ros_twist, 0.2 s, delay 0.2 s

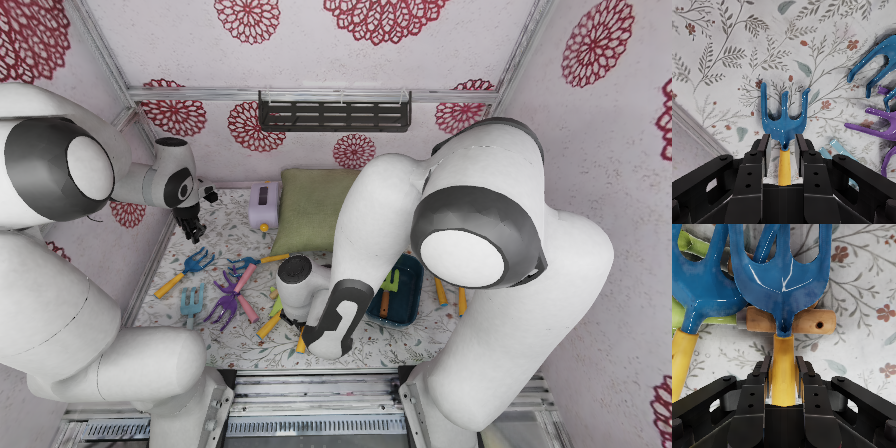R 163 36 39, -1 0 -100, -24 -97 0, 20. L 426 401 129, -14 17 -97, -58 -81 -5, 23. Camera -129 -35 868, 63 -2 -78, -2 -100 1

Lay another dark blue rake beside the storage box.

right_twist: {linear: {x: 0.087, y: -0.106, z: 0.036}, angular: {x: -0.22, y: 0.11, z: 0.29}}
right_gripper: {position: 0.000}
left_twist: {linear: {x: 0.000, y: 0.000, z: 0.000}, angular: {x: 0.00, y: 0.00, z: 0.00}}
left_gripper: {position: 0.022}
